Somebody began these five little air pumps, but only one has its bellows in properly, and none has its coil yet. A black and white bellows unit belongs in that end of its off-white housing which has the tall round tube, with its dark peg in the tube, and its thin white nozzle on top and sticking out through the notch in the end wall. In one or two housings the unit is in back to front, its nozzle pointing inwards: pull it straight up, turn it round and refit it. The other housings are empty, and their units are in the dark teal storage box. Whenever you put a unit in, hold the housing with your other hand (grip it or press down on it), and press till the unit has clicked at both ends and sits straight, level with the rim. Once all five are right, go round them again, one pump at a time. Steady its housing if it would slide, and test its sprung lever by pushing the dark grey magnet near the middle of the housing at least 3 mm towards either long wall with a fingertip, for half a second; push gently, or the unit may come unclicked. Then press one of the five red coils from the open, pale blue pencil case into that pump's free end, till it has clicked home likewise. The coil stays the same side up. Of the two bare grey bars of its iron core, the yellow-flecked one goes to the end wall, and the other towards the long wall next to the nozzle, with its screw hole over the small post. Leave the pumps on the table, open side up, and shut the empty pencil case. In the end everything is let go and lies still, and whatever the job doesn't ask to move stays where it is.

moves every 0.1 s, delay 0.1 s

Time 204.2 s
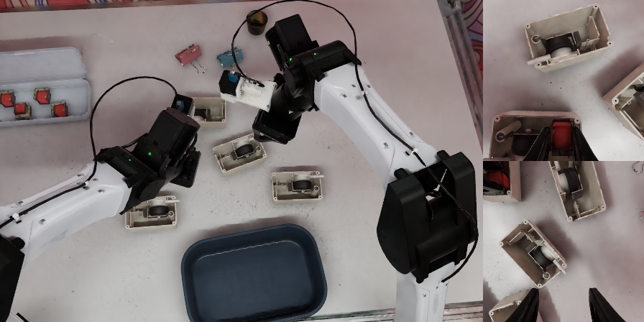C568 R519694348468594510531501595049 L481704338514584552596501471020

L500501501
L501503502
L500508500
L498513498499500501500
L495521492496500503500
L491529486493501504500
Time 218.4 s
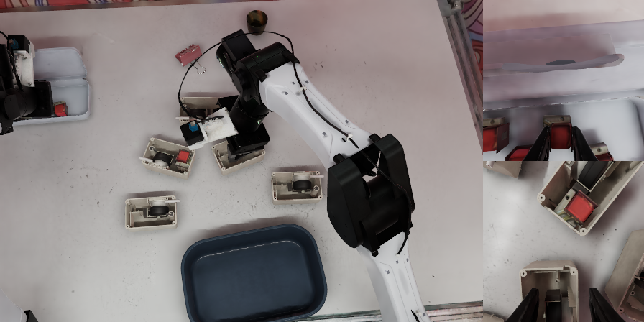C568 R503705342468594487462500592049 L407709373498580560600500502020

R516473496499501497500 L499467504507499501500
R528480496500502495500 L498467503506499501500
R550488495500505493500 L503462500505497502500
R570488497503508491500 L508455499505495503500
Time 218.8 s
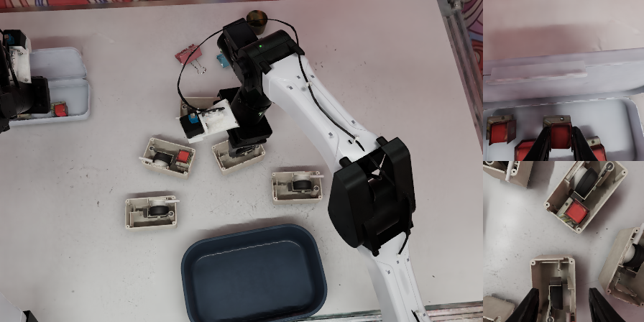C568 R503700342468594486462501593049 L408705373498579561600501502020

R586487500504510489500 L524454493505492504500
R590487503507510489500 L536455488505489504500
R590490503507510488500 L550465480504487505500
R590493500506509487500 L557478472503485505500
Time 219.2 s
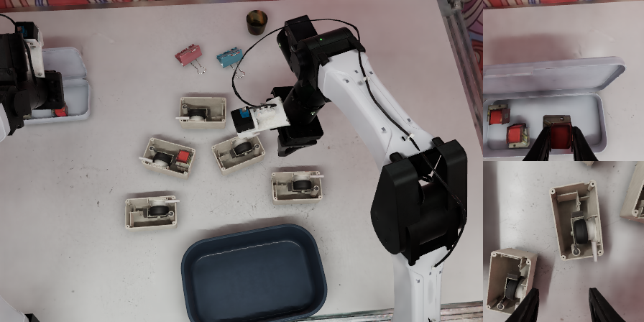C568 R530697341474596489476505597049 L419696370493578562600505505020

R589493500505509487500 L559488468501483505500
R590494499505508487500 L558490468501482504500
R584494497504508488500 L556487469502481504500
R578494496504507488500 L555484471503480503500
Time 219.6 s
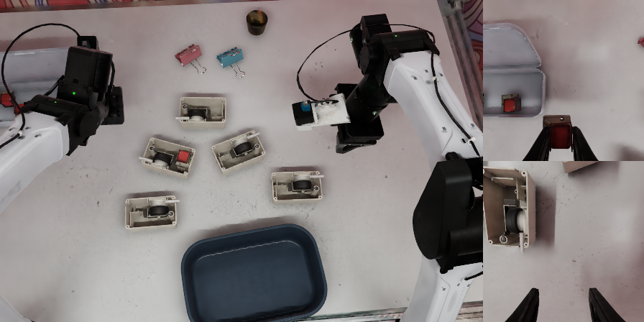C568 R557696343482598494491504599049 L445695360486580558599510510020

R558494496503504490500 L557483474504480503500
R543494496502502492500 L558489474502481503500
R524495496502499494500 L556497470500481505500
R513495496502498495500 L554499468498481506500
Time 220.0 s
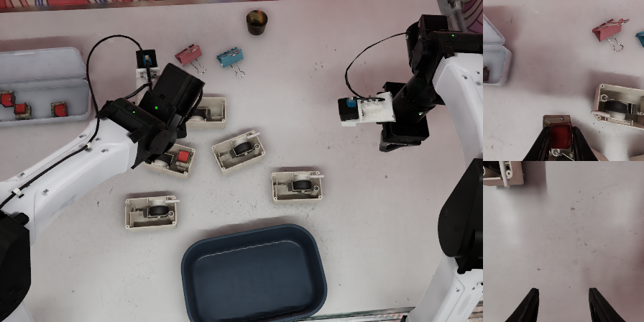C568 R575695343487599497500503600049 L468692352481579558598511519020

R508495496501498495500 L549498468498482507500
R507495496501498495500 L544496469498483507500
R507495496501499496500 L533498471498485508500
R507495496501499496500 L525500474498487509500
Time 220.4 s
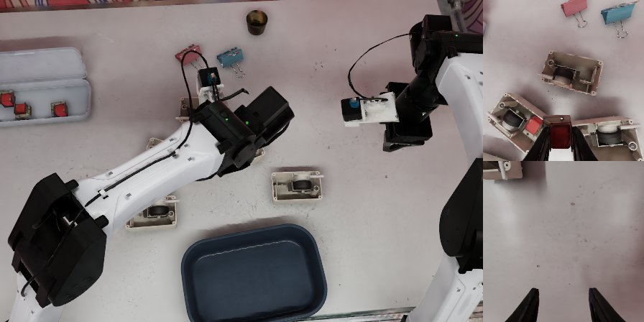C568 R576695343488599498500502600049 L496693343473581552595513529020

R505495496501499497500 L512505480498489510500
R504497497 L503508485498492510500
R502499498 L492509491499494510500
R501501498 L488507497500496508500
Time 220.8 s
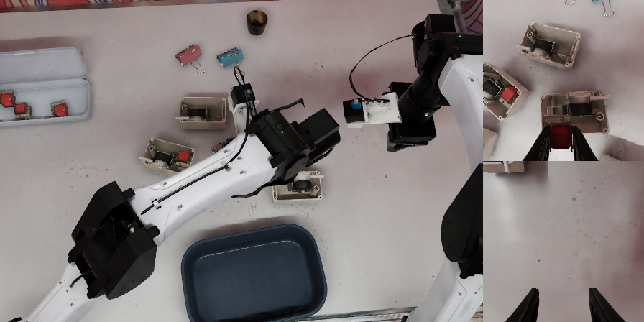C568 R578694343491600499498501600049 L506696337468582547592517534020

R500502499 L488502500502497506500
L490498502503498505500
L490498502502498505500
L491497503502498505500
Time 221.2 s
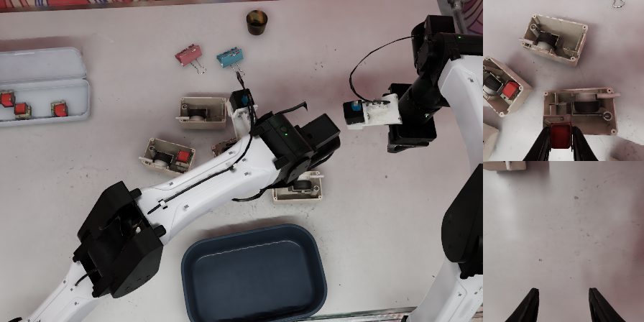C568 R578694342491600499498501600049 L506698336465582546591519536020

L491497503502498505500
L491497503502499505500
L493497503502499504500
L496498502502500503500
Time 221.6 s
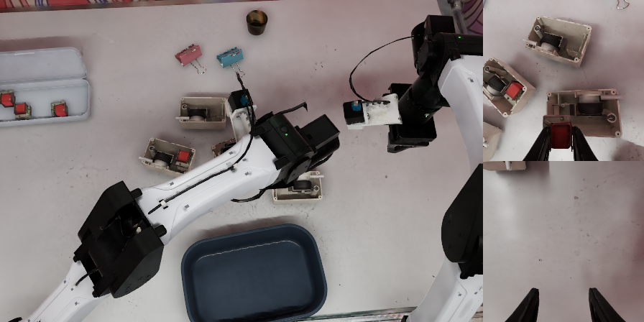C568 R578694342491600499498501600049 L504698336463581546591521537020

L497499502
hold
hold
hold
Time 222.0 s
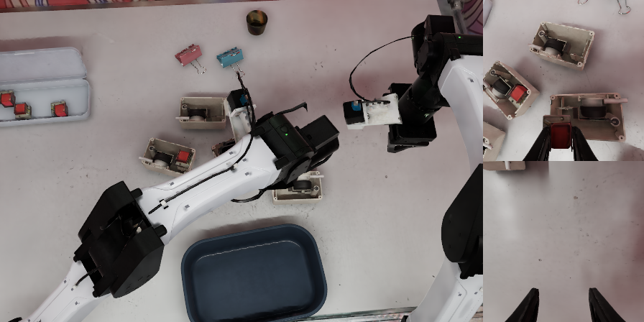C568 R578694342491600499498501600049 L503697336461579547590522537020

hold
L500502501500499499500
L500503502
L500505503
L500508504500498498500
L500509504500498498500
L500510504500497498500
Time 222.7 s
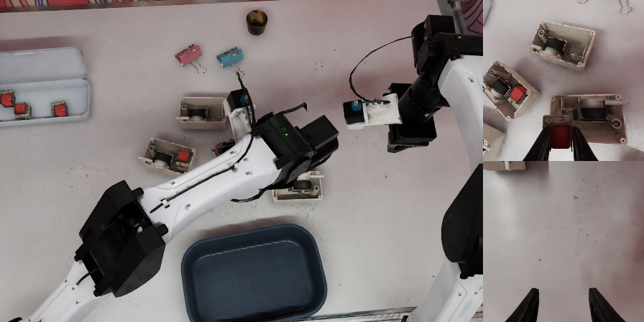C568 R578694342491600499498501600049 L503698336461579547590522538020

L500510503
L499509501
L500506501
L500504500
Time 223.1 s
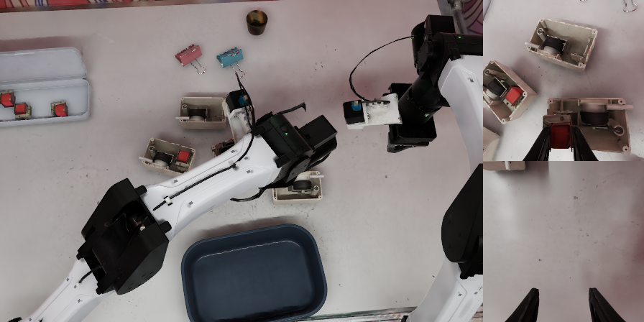C568 R578694342491600499498501600049 L503700337460579547589522539020

L500503500
L500503500
L499503500
L500502500
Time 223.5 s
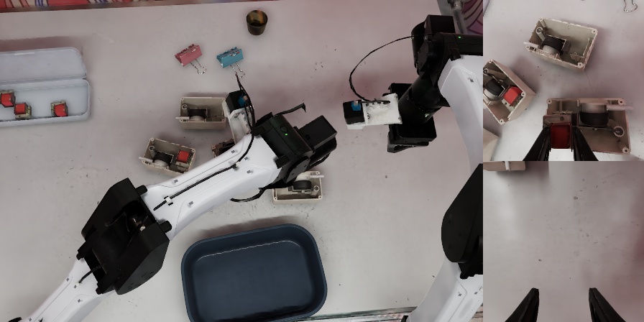C568 R578694342491600499498501600049 L503700337460579547589522539020

hold
hold
hold
hold
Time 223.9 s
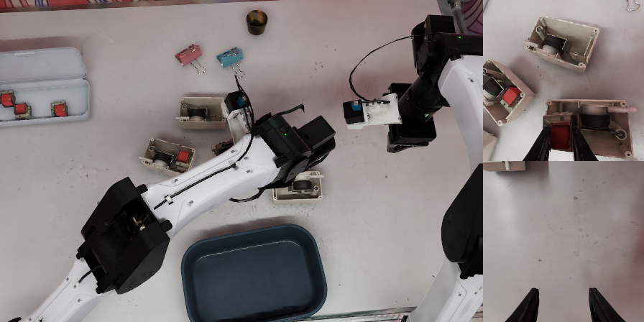C568 R578694342491600499498501600049 L503701337460579546589522540020

hold
hold
hold
hold
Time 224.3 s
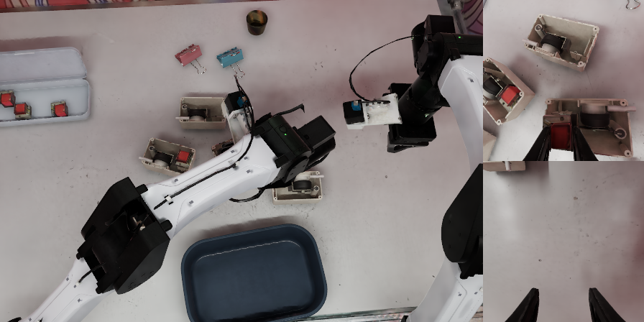C568 R578694342491600499498501600049 L503701337460580546589521540020

hold
L500498500
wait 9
L500499500
L501501501
L501503501
L501506501501501499500
L501508501
L500510501
L502505502
L502502502
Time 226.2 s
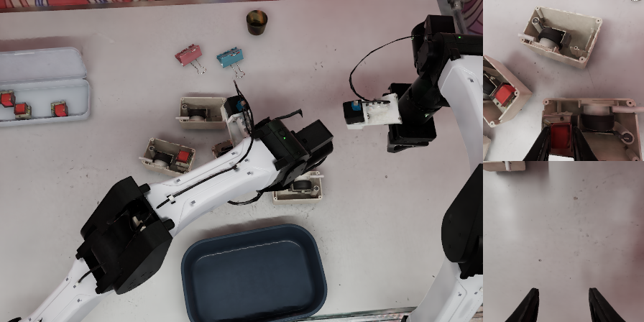C568 R578694342491600499498501600049 L503704337460580546589522540020

L503500503501500497500
L504501503502500495500
L505500504503501492500
L506500504504501489500
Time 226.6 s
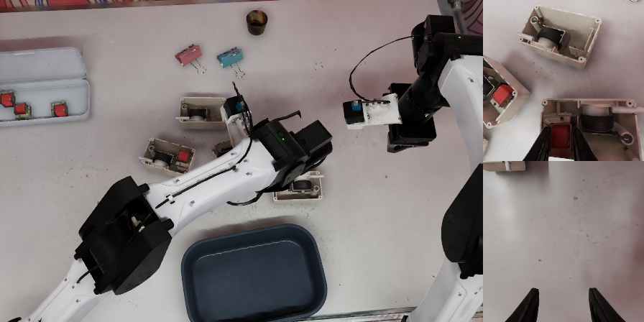C568 R578694342491600499498501600049 L503705337462580547589520540020

L506499504505501488500
L506499504505501487500
L504499503504501488500
L503498503504501488500
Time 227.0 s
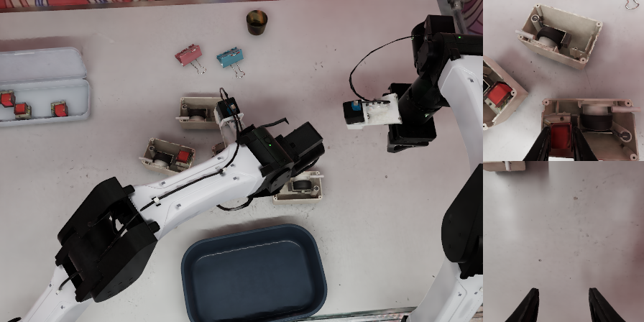C568 R578694342491600499498501600049 L502705337469581550591509541020

L502498502503501492500
L500499501502501495500
L501499502501501497500
hold
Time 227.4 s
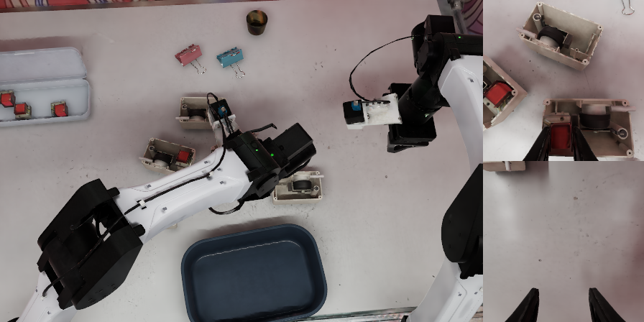C568 R578694342491600499498501600049 L502704337475581552591502542020

L501499502
hold
hold
hold
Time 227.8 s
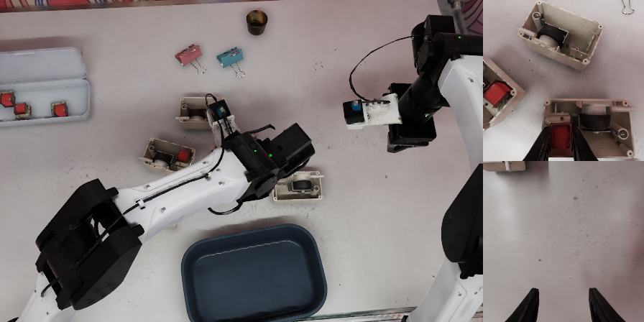C568 R578694342491600499498501600049 L501705337475582552591501542020

hold
hold
hold
L501501501
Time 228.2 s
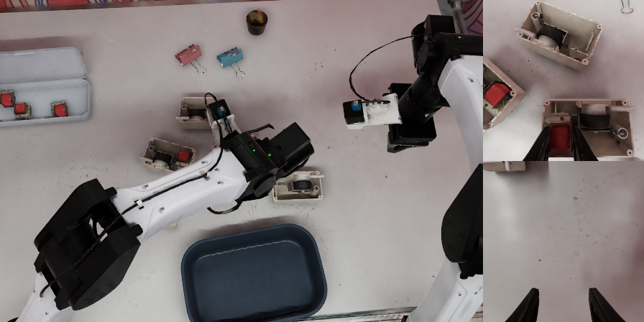C568 R578694342491600499498501600049 L501704337476582552591501541020

L501502501
L501507500
L500511499499500499500
L498519495496500501500
L495527491494500502500
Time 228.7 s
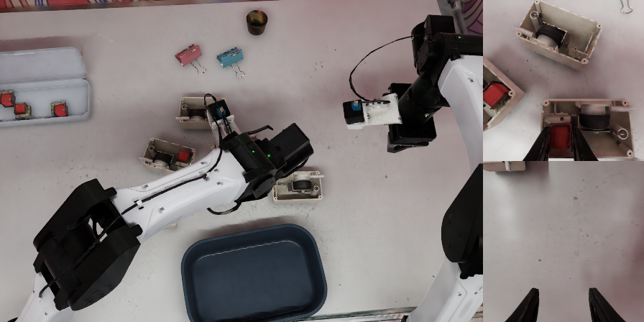C568 R578694342491600499498501600049 L502705337477582553591500541020

L491537485490500504500
L488546480486500506500
L486549477484500507500
L483556474481500509500
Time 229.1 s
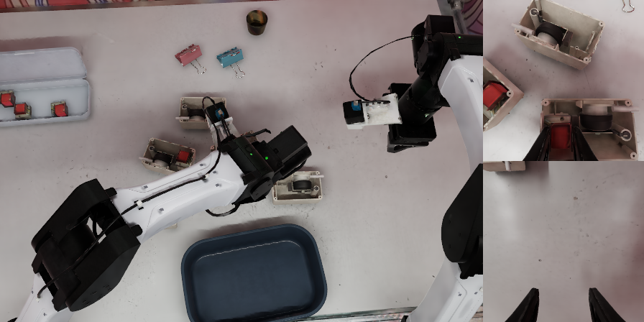C568 R578694342491600499498501600049 L501706337477581553591499541020

L482559472480500509500
L481561471479500510500
L481561471480500510500
L481561471480500510500
L481561471480500510500
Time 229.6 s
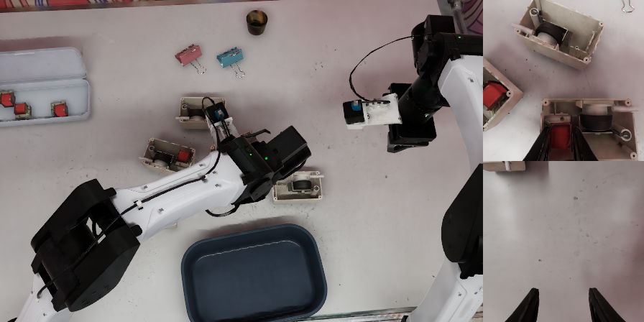C568 R578694342491600499498501600049 L501706337477581554591499541020

L481561471479500510500
L481561471479500510500
L481561471479500510500
L481561471479500510500
L481560471479500510500
L482556474481500510500
L483550477483500510500
L487538482487500508500
L490526488491500507500
L494515493494500505500
L498504498497500503500
L500501499498500502500
L502497500499500501500
L503498501499500501514
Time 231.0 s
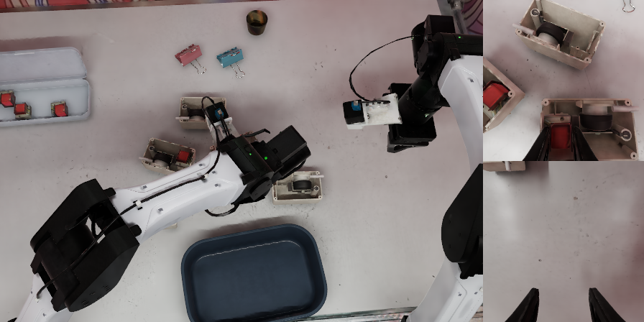C568 R578694342491600499498501600049 L501706337477581553591499541020

L503498501500500500508
L503499501
L502501500
L502501500
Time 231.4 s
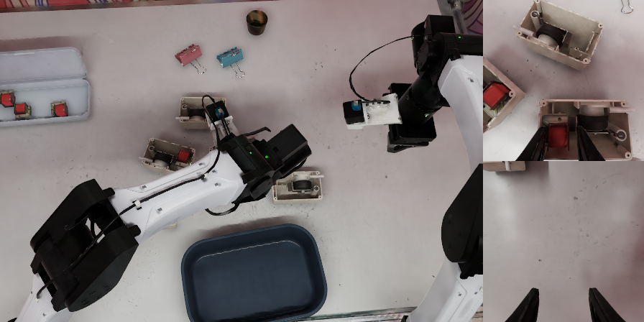C568 R578694342491600499498501600049 L501705337477582553591499540029

hold
L502501500
L502498500
L502495500
L502489500
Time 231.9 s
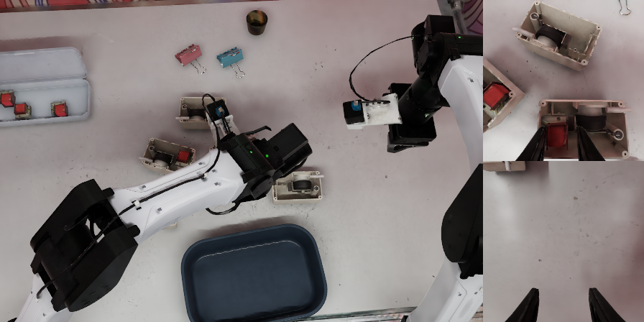C568 R578694342491600499498501600049 L502704337477582553591499540029

L502485500
R493501499501501499505 L500485500
R487501498501501500505 L498485500499501501500
R470504493501502500500 L488490505499503501500
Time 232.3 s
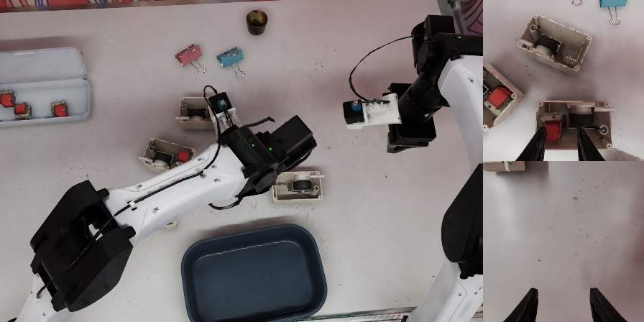C568 R577695342491600499498501600052 L503699338478581554591498540029

R456503489502502500500 L478491511500504499500
R441501484503503500500 L458492520500506498505
R434498483504504500500 L446493526500507498500
R432498482505505500500 L439495530500509498500
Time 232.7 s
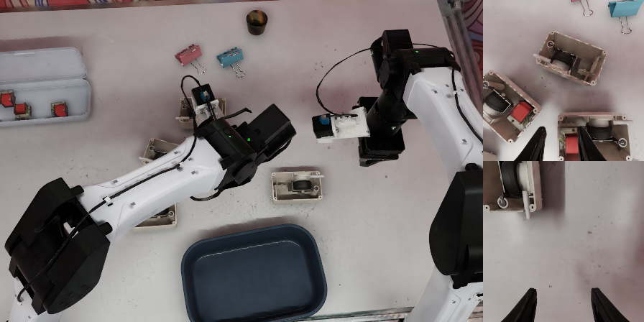C568 R563698337491600496496504600054 L492697341477582553592501539031

R432500481504505500500 L438497532501511498500
R439502482503506500500 L439500531500512498500
R445501485503506500500 L439500531500513498500
R461499489503505500500 L441500532501514498500
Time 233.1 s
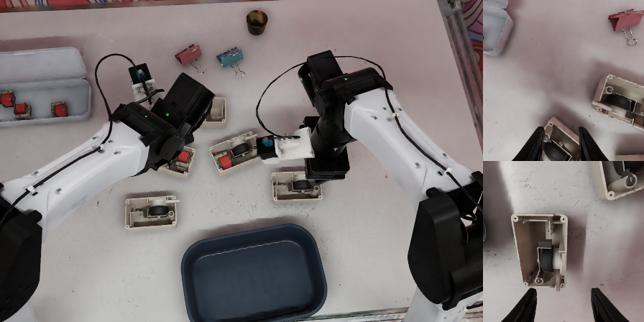C568 R540700328492600496494504600054 L466696349479583551593502536033

R472499492503504500500 L440500531501514498500
R487499497502504500500 L441500531501515498500
R495499500502504500500 L441499531501515498500
R500499501502503500500 L443501530502514498500
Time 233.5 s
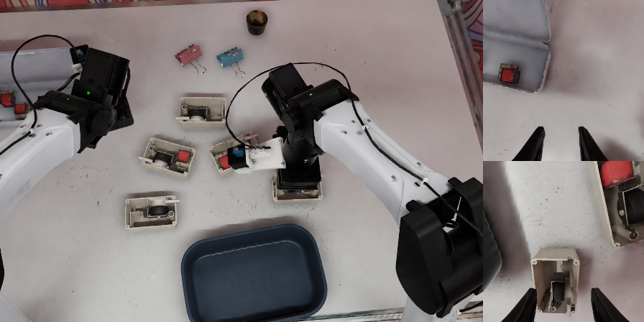C568 R530700325492600497495503600054 L444697356481584550595502532033

L445502529503513498500
L459508526503511499500
R502499501 L470514524503509499500
R501498501 L488519519502508499500
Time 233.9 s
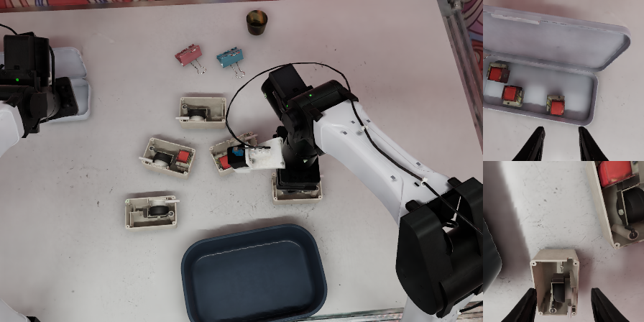C568 R530701325492600497497503600054 L418697362484585551596502527033

R501497502 L499519514502506499500
R501496502 L506512511502505498500
R501496501 L505508509503503498500
R501497500 L505509507502503498500
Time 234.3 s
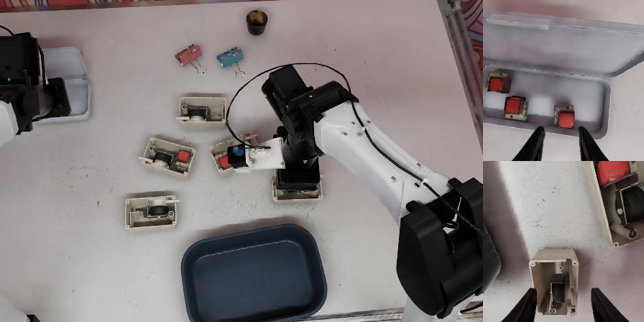C568 R530701325491600498498502600054 L416700364485585551597503524033

R500499500 L504509507502502498500
L504510506
L504510505
L503509503
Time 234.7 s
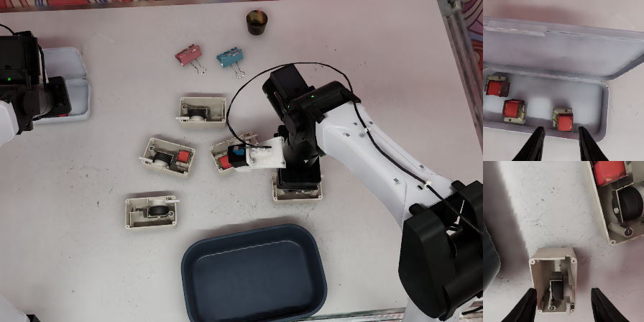C568 R531700325491600499498501600054 L416700366486584553597502523033

L502507501
L501504500
L500501500
hold
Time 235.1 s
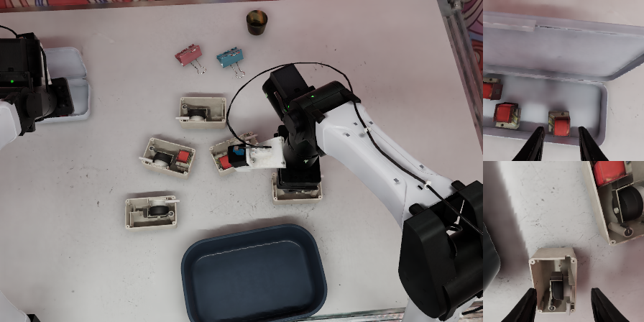C568 R531700325491600499498500600054 L417702366488584553598500522033

hold
R500504502 L500503500
R500507503501499500500 L501505502501501500500
R500513504501498500500 L501511502
R500520504501497500500 L502516501
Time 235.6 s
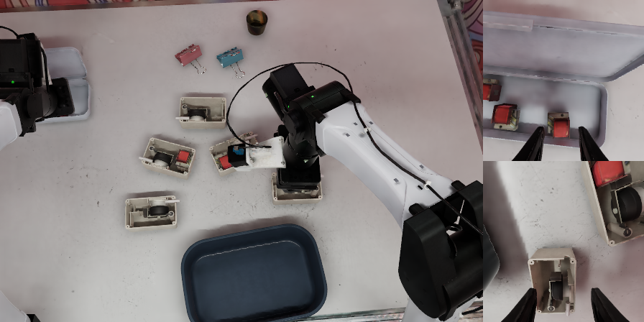C568 R530700326491600500498500600054 L417703367488583554598500521033

R501524503 L501518500500501500500
R501526503 L501516500
R501523502499498499500 L501510501500501500500
R502518501 L501506501
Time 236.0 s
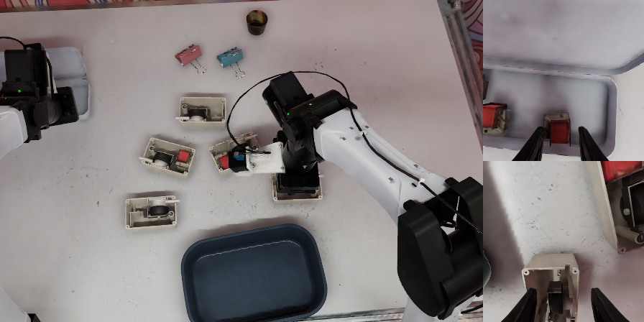C568 R531704325491600500497499600054 L417709366489584553598500520033

R501513501 L500502501
R502510501
R501507501
R501507501
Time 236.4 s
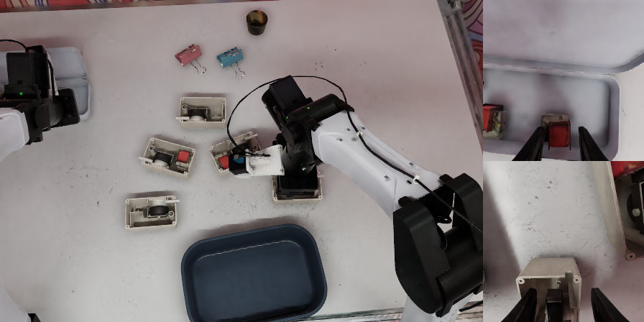C568 R531707325491600500497499600054 L418711366489584553598500520033

R502507500
R502507500
R502506500
R501505499
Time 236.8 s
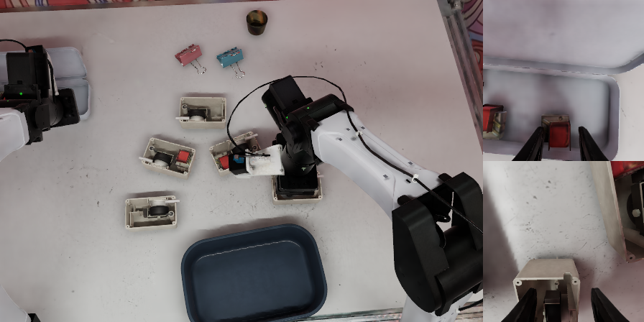C568 R531708326491600500496499600054 L418710366489584553598500520033

R501502499
hold
hold
hold
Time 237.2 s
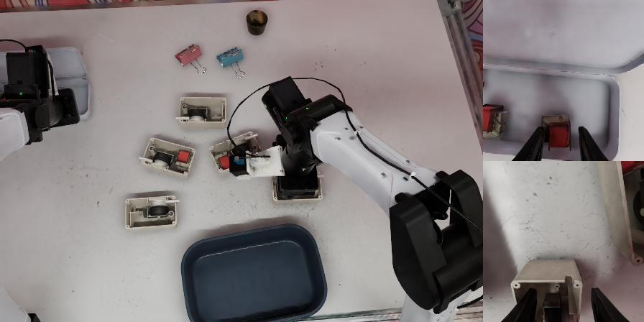C568 R531709326492600500495500600054 L418711366489584553598500520033

R500500500499500500472 L500500500500500500481
R500500500499500500472 L500500500500500500481
R500500500499500500485 L500500500500500500489
L500500500500500500494
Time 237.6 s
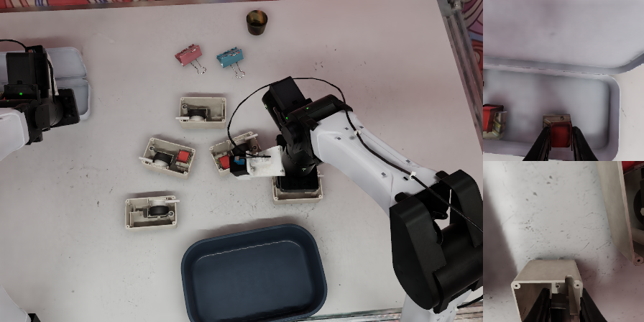C568 R531709326492600499495500600028 L418711366489584553598500520020

L500500500500500500494
L500500500500500500494
L500500500500500500504
hold
hold
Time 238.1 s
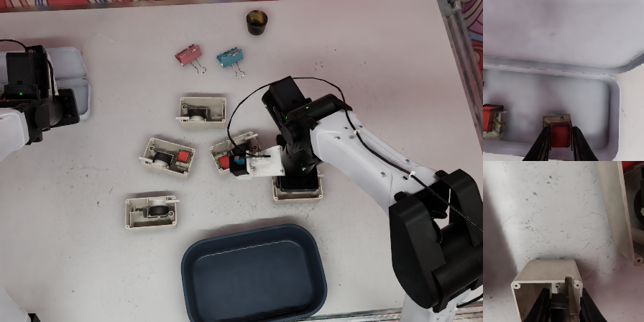C568 R531709326492600499495501600028 L418711366489584553598500520020

hold
hold
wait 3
R499499500500500500525 L500498501
R499499500500500500526 L500496501
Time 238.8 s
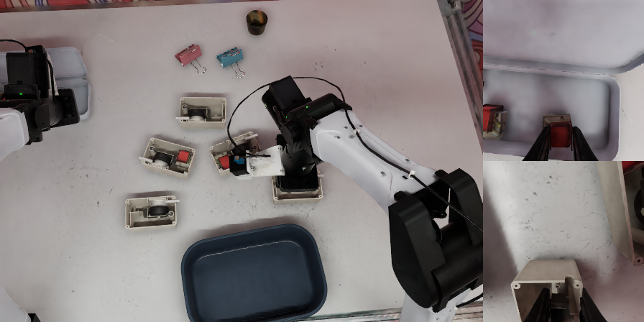C568 R531709326492600499495501600028 L418711366489584553598500520020

R499496502501500501514 L498491502502500500500
R498491503503500502500 L498485504504500500500
R498481503503500502500 L497478506505500500500
R497472503504500502500 L496472508507500500500
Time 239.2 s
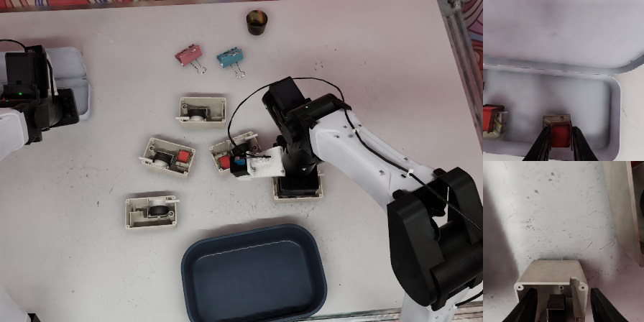C568 R532710325493600498495502600053 L417711366489584553598500520020

R497464503503500502500 L497469509507500500500
R497459501502499502500 L498467510508500500500
R503463502501499504500 L499463509507500500500
R509469503500498506500 L499460509507500500500
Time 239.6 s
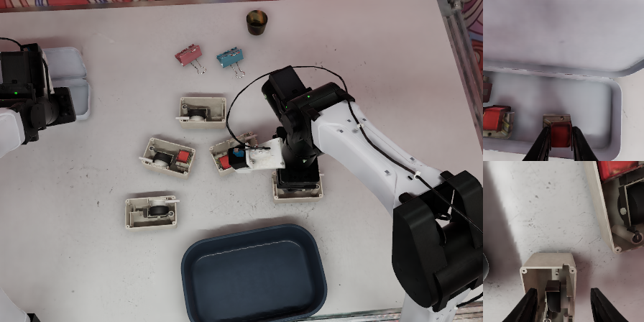C568 R531703327492600498495501600053 L416709366489583554598500520020

R523477512500499511500 L505452505506499501500
R532481522501499516500 L512446502506499502500
R543482534503499520500 L530448492505499502500
R547483541504498522500 L545455484504499503500
